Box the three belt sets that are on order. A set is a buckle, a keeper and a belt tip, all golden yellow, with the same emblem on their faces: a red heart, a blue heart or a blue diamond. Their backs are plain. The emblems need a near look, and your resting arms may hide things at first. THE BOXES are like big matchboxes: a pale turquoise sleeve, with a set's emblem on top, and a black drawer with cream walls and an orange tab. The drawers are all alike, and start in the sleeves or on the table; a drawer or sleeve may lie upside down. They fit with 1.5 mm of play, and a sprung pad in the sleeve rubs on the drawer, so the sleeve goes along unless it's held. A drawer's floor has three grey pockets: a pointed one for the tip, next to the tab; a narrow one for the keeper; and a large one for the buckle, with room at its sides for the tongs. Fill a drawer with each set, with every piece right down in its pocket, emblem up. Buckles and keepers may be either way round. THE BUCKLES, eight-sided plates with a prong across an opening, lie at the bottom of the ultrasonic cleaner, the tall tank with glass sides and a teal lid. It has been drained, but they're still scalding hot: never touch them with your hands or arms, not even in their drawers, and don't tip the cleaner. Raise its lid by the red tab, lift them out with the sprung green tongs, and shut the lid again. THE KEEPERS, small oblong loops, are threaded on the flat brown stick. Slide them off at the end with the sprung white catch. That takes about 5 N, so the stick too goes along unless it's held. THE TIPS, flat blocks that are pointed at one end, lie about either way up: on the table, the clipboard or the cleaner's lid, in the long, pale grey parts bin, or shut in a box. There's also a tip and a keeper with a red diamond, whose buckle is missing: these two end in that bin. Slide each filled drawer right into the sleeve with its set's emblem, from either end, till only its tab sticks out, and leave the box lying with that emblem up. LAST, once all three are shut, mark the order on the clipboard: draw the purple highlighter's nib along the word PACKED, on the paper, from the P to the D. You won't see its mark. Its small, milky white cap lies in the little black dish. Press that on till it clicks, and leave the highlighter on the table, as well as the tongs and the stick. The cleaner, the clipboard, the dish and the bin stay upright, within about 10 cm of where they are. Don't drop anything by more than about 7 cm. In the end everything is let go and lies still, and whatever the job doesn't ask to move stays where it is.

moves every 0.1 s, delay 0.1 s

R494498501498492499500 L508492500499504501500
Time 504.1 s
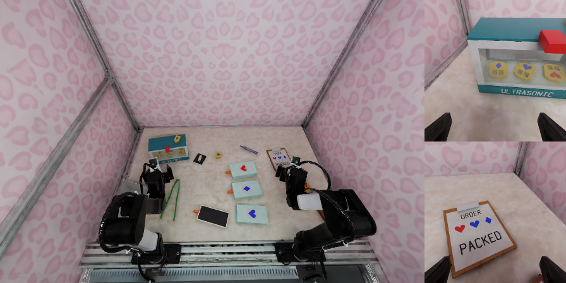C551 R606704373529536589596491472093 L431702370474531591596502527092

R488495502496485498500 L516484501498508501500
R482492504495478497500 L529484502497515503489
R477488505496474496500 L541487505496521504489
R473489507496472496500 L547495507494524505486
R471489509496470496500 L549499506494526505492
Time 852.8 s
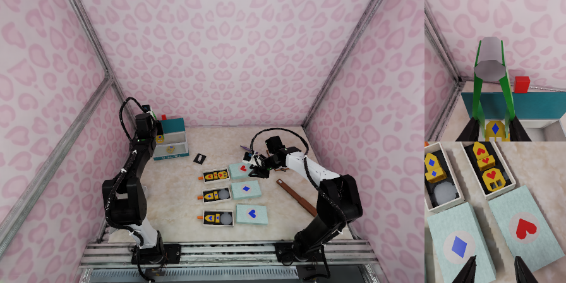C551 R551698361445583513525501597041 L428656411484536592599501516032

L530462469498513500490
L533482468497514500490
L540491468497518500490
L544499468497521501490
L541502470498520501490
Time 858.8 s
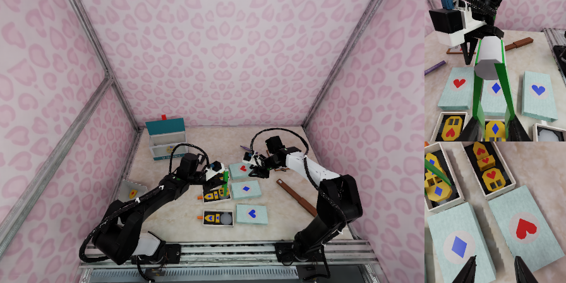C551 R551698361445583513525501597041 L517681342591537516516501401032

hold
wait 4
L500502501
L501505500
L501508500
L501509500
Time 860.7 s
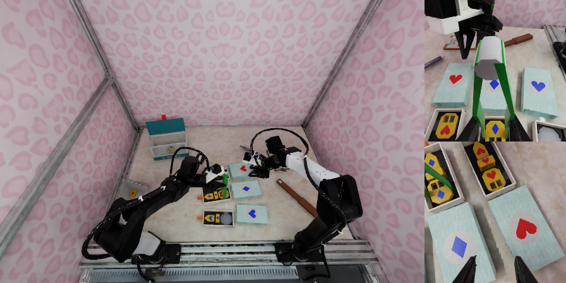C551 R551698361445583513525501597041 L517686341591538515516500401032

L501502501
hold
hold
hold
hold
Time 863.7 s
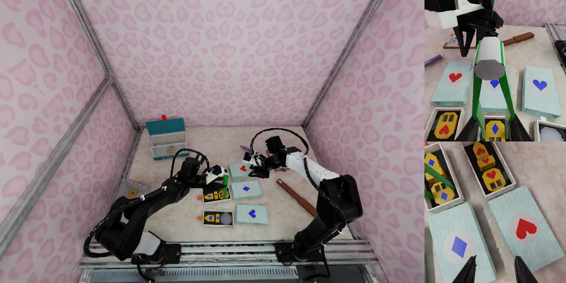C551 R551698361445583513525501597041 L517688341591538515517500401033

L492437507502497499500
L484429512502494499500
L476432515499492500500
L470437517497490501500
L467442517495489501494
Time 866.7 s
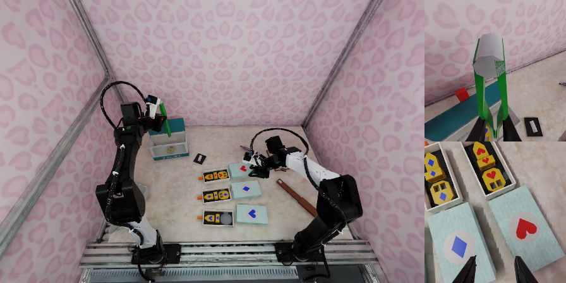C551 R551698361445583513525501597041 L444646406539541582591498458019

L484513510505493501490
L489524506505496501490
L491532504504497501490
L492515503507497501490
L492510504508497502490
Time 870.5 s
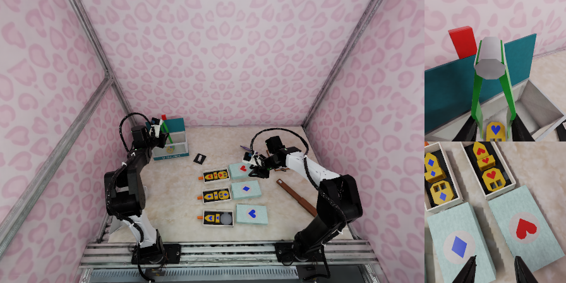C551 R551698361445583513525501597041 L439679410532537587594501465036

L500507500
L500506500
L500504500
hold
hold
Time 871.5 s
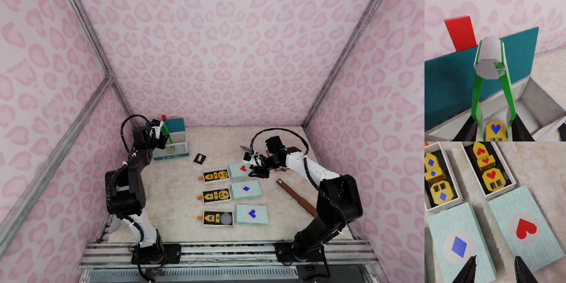C551 R551698361445583513525501597041 L439681410532537587594501465034

R498500463500491500500 L500500500500500500492
R498495458501489501500 L501500500500500500492
R498494457501489501500 L501500500500500500492
R498496459500489501500
R498497456499489501500
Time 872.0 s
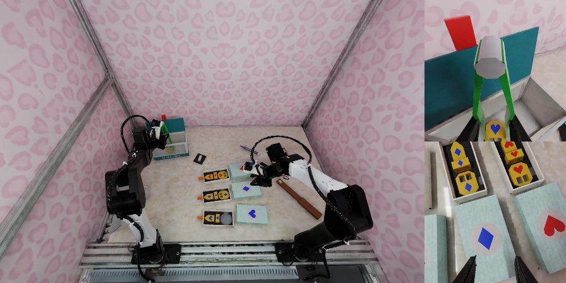C551 R551699348446584508515500599041 L439681410532537587594501465032

R498498454499488502500
R498499457499489502500
R498498455499488502500 L500495499
R498498454499488502500 L500490499
R499499457498489502500 L501488499
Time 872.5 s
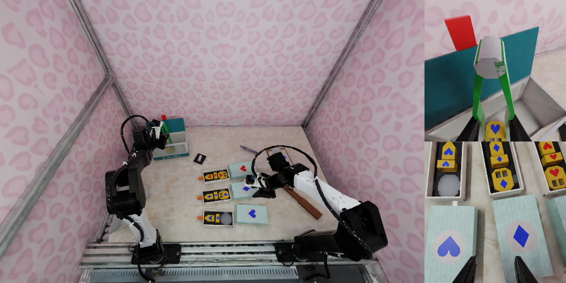C551 R551699333446584502502499600041 L439681410532537587594501465032

R499498470498493502500 L503476499500493500490
R499499484497496502500 L505463500500486499490
R498500491497497502500 L502449499500480499490
R498501492497498502500 L503435499502477500490
R498501492497498502500 L497426500504481501490
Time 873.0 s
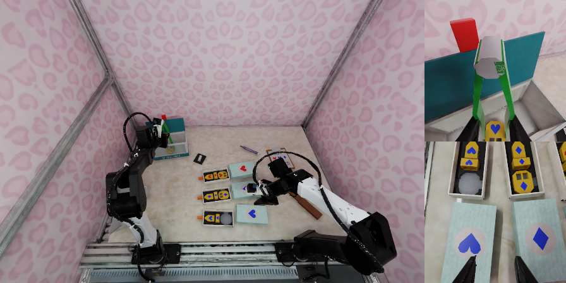C551 R551698325445584499496498600041 L440678410522541589597499476032

R498501492497498502500 L493425498504487501490
R499501493498498501500 L492432496503492500490
R499500495 L498438491501496500490
R500500497 L502440486501499500490
L505440484501501500490
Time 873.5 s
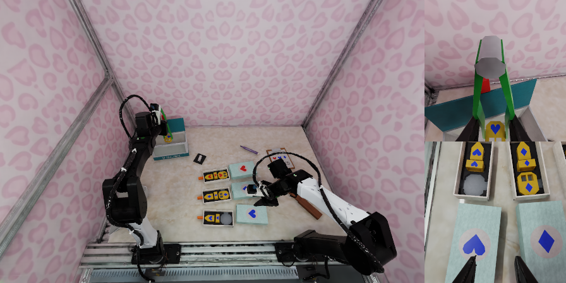C551 R551698324444583496495501600041 L440657412511538592599500488032

L514452473502506501490
L524466463502512501490
L532478455502516501490
L527485464501514501490
L530490466501516501490
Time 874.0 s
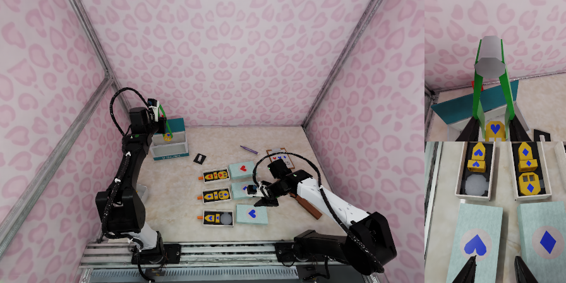C551 R551698323444583496494501600041 L443646403517538591598500482032

L533492465502517501490
L537494458501520501490
L532488465503516501490
L532484465504517501490
L533487462504518501490
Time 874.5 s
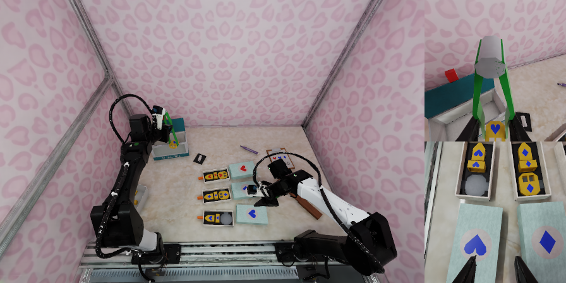C551 R551698323444583496494501600041 L453647392532539586594499466032

L537490457502520501490
L530490465502517501490
L531489464503517501490
L532492461502518501490
L536494455501520501490
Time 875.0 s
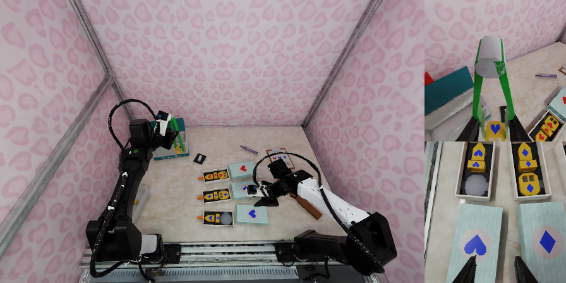C551 R551698323444583496494501600041 L462646382546538580587499450032

L530491463502517501490
L529491462502517501490
L531495460501518501490
L535497454500520501490
L528496462501516500490
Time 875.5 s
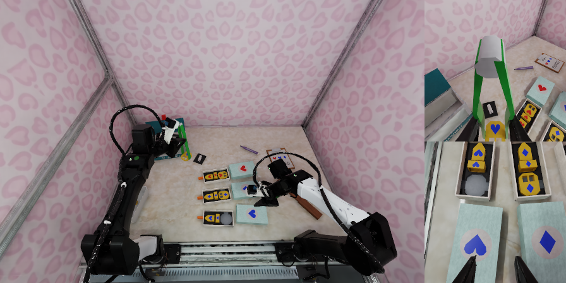C551 R551698323444583496494501600041 L474645369561538569575500434032

L527495461501516500490
L528496460501517500490
L533497454500520500490
L526497462501517500490
L525497461501517500490
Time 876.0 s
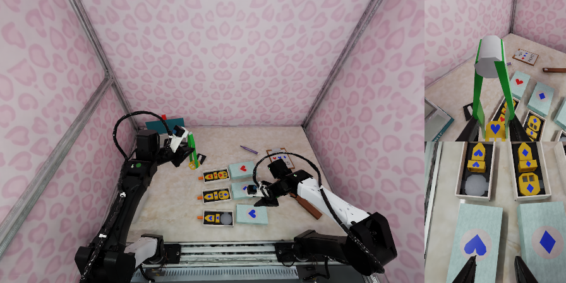C551 R551698323444583496494501600041 L483645358572537559563500423032

L527498459500517500490
L532499452500520500490
L524497460500516500490
L522500461500516500490
L524503460500517500490
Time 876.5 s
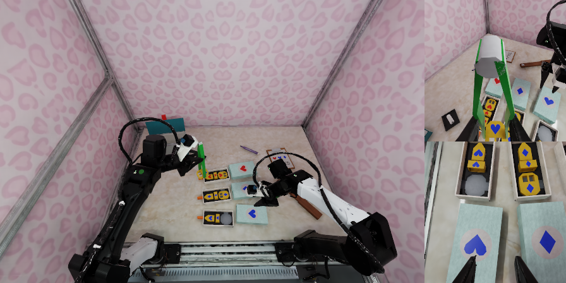C551 R551698323444583496494501600041 L492644347581537546549501413032

L530506453499519500490
L522503462500515499490
L519506464500514499490
L519512465501515499490
L523517461501517499490
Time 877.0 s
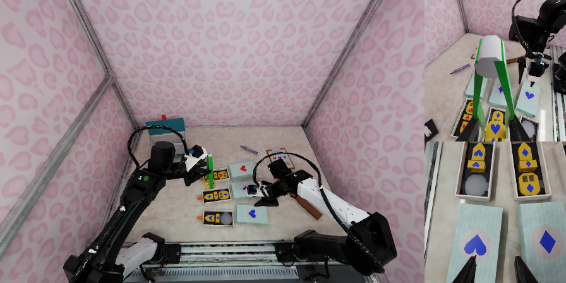C551 R551698323444583496494501600041 L501649335587538531534499406032

L518509470502514498490
L516509474504512497490
L516513475505512497490
L519522471504513497490
L514513478504510497490
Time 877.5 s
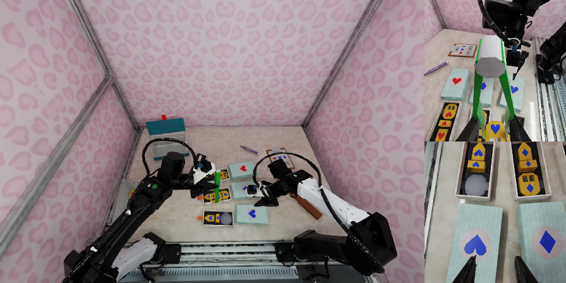C551 R551698323444583496494501600041 L508659325590540517519497402032

L513512482505509496490
L514514482506509496490
L515521479505510496490
L512515483504508497490
L511509488505507496490
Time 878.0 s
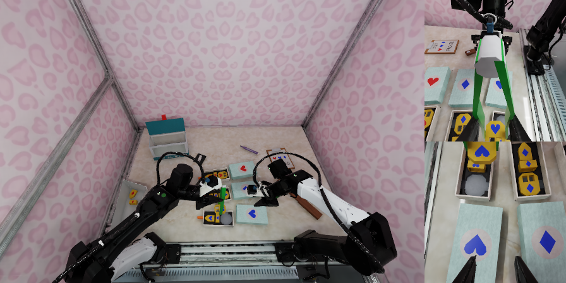C551 R551698323444583496494501600041 L513672317591540506508497400032

L511505490505506496490
L510508490504506497490
L509509490502506498490
L507506493502505498490
L506504493503504498490
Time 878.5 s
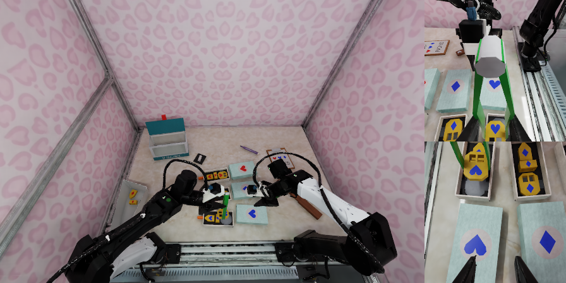C551 R551698323444583496494501600041 L516678314592539502503498400032

L506503492503504498490
L506503492502504498490
L505503493502504498490
L505504494502503498490
L504501494501503499490
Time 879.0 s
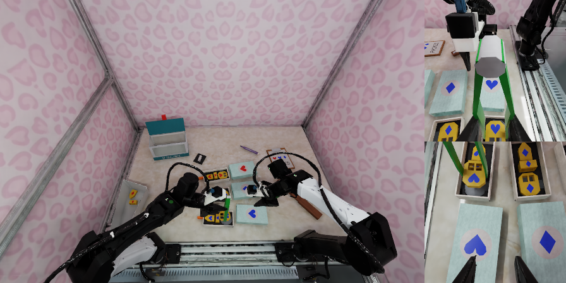C551 R551698323444583496494501600041 L518681312592538499500499400032

L503498495501503499490
L502496497
L502496497
L502495497
L502495497
L502495497
L502496498
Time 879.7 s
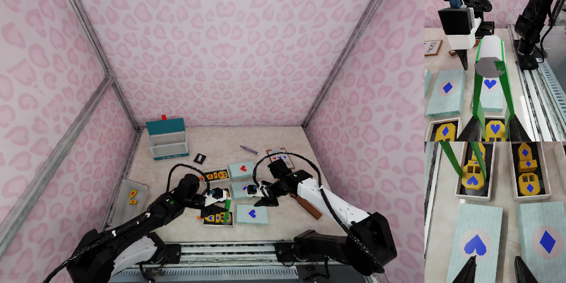C551 R551698323444583496494501600041 L518682312592538498499499400032

L501496499
L501496499
L501496499
L501496499
L501496500
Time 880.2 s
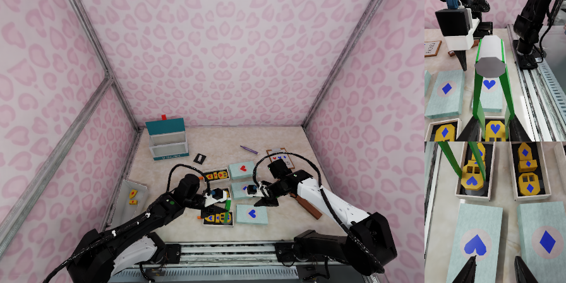C551 R551698323444583496494501600040 L518682311592538498498500400032

L501496500
L501497500
hold
hold
hold
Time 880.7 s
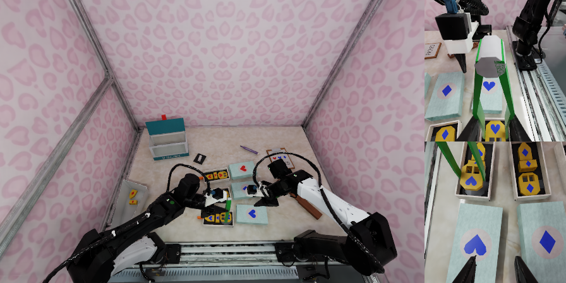C551 R551698323444583496494501600040 L519681311593537497497500400032

hold
L501504500
L502507500
L503510501
L502513501
L500516500
L498518499
L497521499498499502490
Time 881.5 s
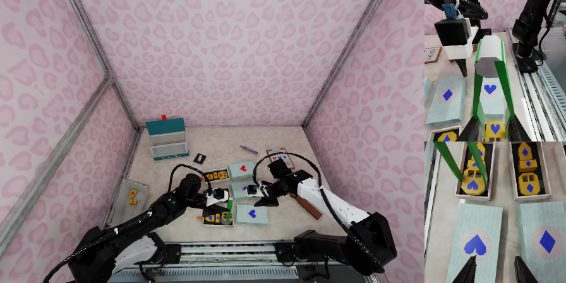C551 R551698323444583496494501600040 L520681312593535497496503400032

L497520499498499502490
L497517499498499502490
L497513499498499502490
L497512499498499502490
L497513499497499502490
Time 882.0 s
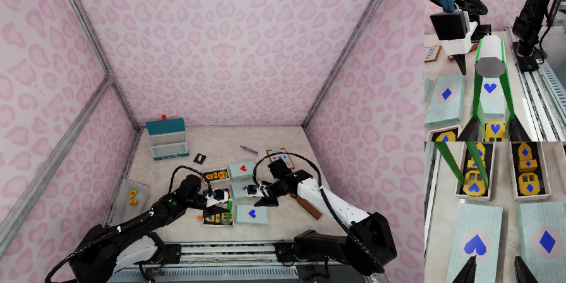C551 R551698323444583496494501600040 L520683312594535497496503400032

L497513499497499502490
L497512499497499502490
L497511499497499503490
L497511499497499503490
L497510499497499503490
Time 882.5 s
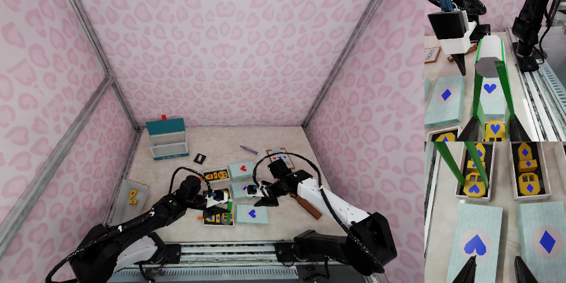C551 R551698323444583496494501600040 L520683311594534497495504400032

L497509499497499503490
L497508498497499503490
L498507498497499503490
L498506499498499503490
L497506499498499503490
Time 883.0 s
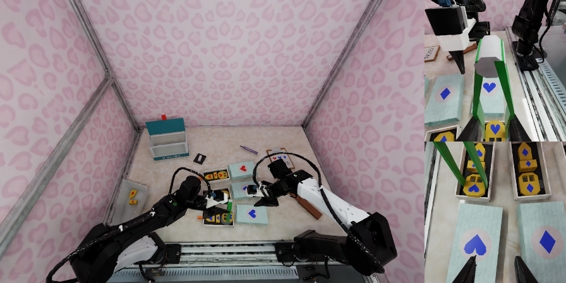C551 R551698323444583496494501600040 L520685311594535496495503400032

L498504500
L501496502
L501496502
L501496502
L500496502
L501496502
L501497502
L501496502
L501496502
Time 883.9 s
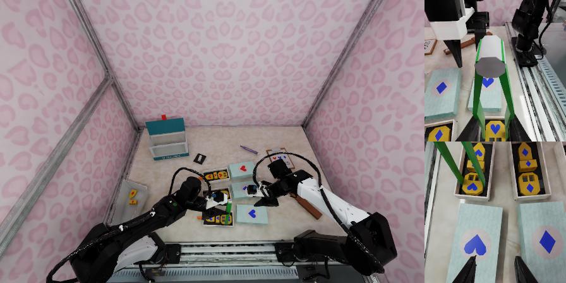C551 R551698323444583496494501600040 L519687311593538496496500400032

L501496502
L501496501
L501496501
L502497501
L502498500
L502498500
L502498501
L502498501
L502498501
L502498501
L502498501
L502498501
L502498500
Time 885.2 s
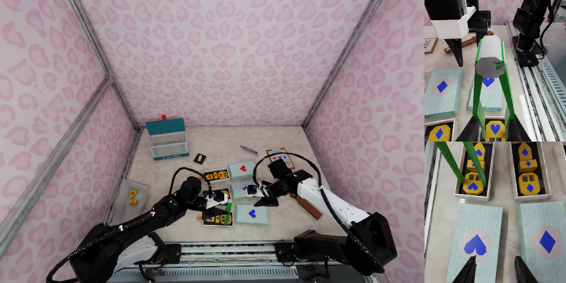C551 R551698323444583496494501600040 L519687311592538497497500400032

L501498500
L501498499
L501498499
hold
hold
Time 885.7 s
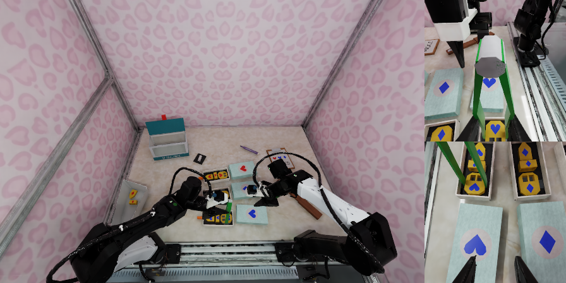C551 R551698323444583496494501600040 L520686311593538498497501400032

hold
hold
L500500498
L499501498499499499490
L498502499499496499490
L498502499499497500490
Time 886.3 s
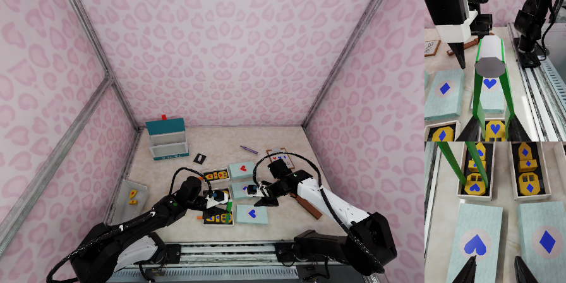C551 R551698323444583496494501600040 L520686311593537498497501400032

L498500500500497500490
L499501501
L499502502
L498503502
L498504502
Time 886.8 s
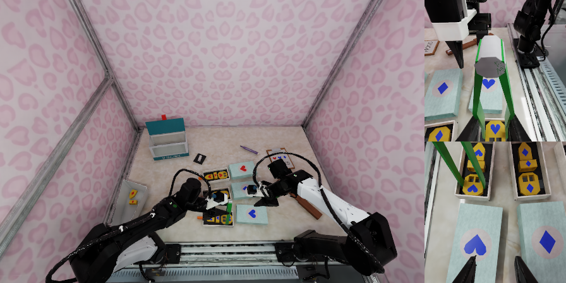C551 R551698323444583496494501600040 L520687311593536498498500400032

L498503502
L498503502
L498503502
L498503502
L498503502
L498503502
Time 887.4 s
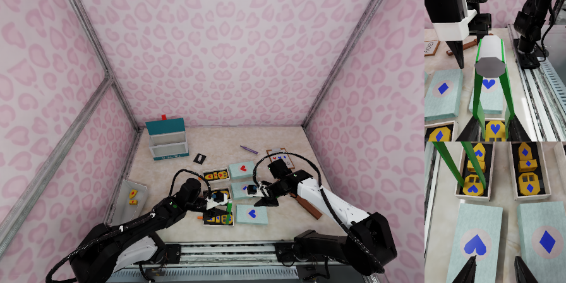C551 R551698323444583496494501600040 L520687311593536499498501400032

L498503502
L498503501
L499503501
L499503500
L499503500
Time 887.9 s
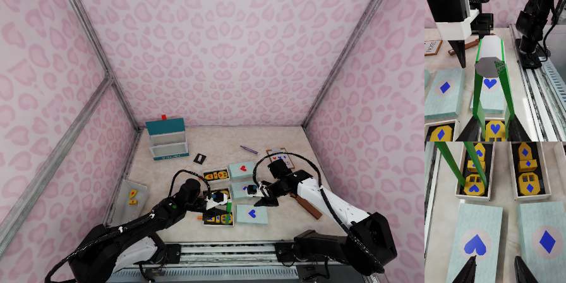C551 R551698323444583496494501600040 L520687311593536500500501400032

L499503500
L499503500
L499503500
L499503500
L499503500
L499503500
L499503500
L499502500
L499502500
L500502500
L500498499
L500494499
L499490499
L499486498
L500489499
L502491500
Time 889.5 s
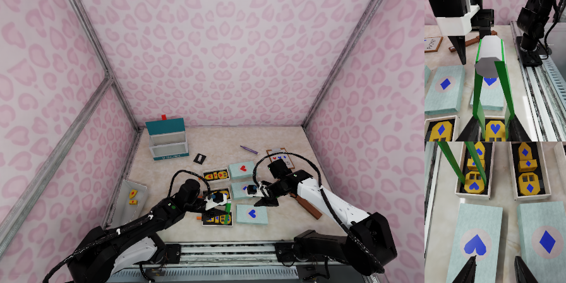C551 R551698323444583496494501600040 L519687311592538501501501400032

L503493500
L504496500
L504496500
L503496500
L503495500
L503495500
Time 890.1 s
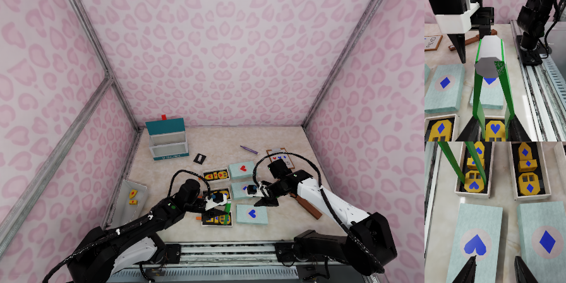C551 R551698323444583496494501600040 L518688311592539501501500400032

L503495500
L503495500
L503495500
L503495500
L502495499
L502495499
L502495499
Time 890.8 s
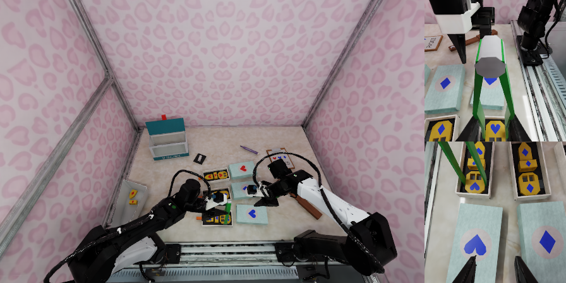C551 R551698323444583496494501600040 L519688311592539501501501400032

L502495499
L501495499
L501496499
L501496499
L501497500
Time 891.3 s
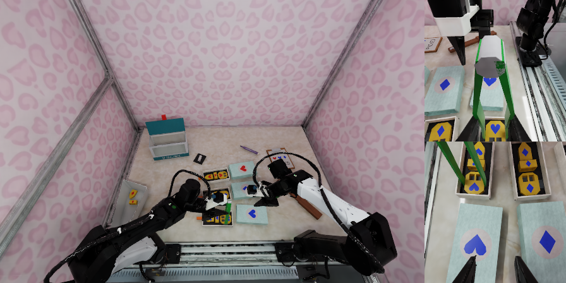C551 R551698323444583496494501600040 L519687311593538500500501400032

L500498500
L500498500
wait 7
L499499502
L498499503500499500490
L498499503
L499499502
L499501502
L499502502
L499503502
L499503502
L499503502
L499504502
L499504502
L499504502
L499504501
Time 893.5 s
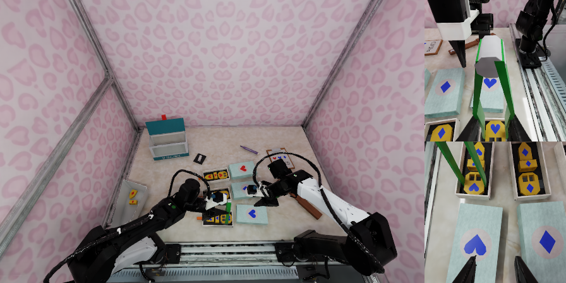C551 R551698323444583496494501600040 L519686311593536500500501400032

L499505500
L499504499
L499504499
L499504499
L499504499
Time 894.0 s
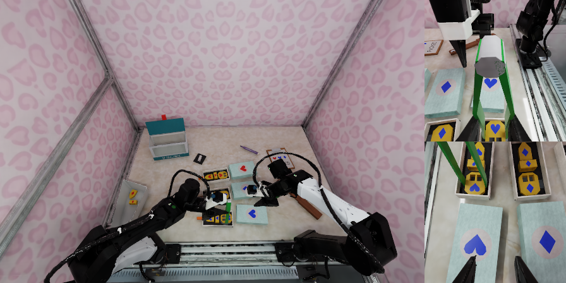C551 R551698323444583496494501600040 L519687311593536501500501400032

L499504499
L499504500
L499504500
L499499499
L499495499
L498491499
L496486498
L497488499
L500488501
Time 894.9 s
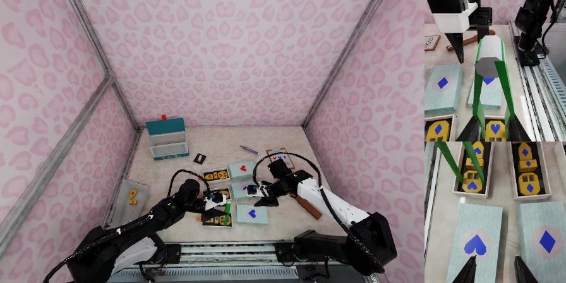C551 R551698323444583496494501600040 L518688310592538499500498400032

L502491503503500498490
L503494503503500498490
L503493503503500498490
L502493503503500498490
L502493503503500498490
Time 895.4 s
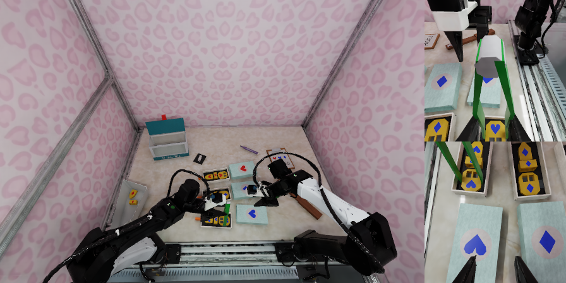C551 R551698323444583496494501600040 L518688310592539499500498400032

L502493503503500498490
L502493503503500498490
L502493503503500498490
L502493503503500498490
L502493503503500498490
L502494502502499498490
L502495502
L501496502
L501497501
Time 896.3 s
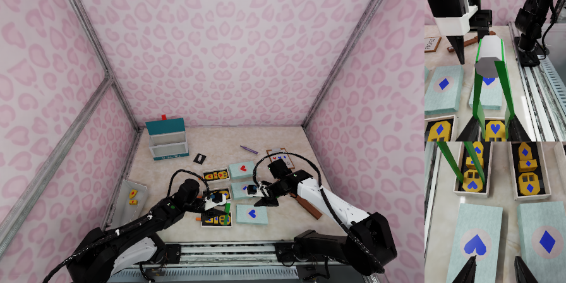C551 R551698323444583496494501600040 L518687310593537500500500400032

L500498500
hold
hold
hold
hold
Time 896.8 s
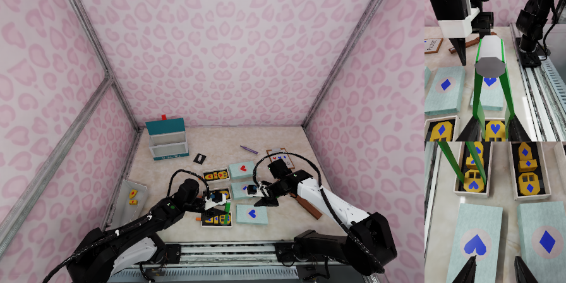C551 R551698323444583496494501600040 L518686311593537501501501400032

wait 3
L499501498500502500490
L498501497500504500490
L498501496500504500490
L499501496500504500490
L499501496500503500490
L499500497499503500490
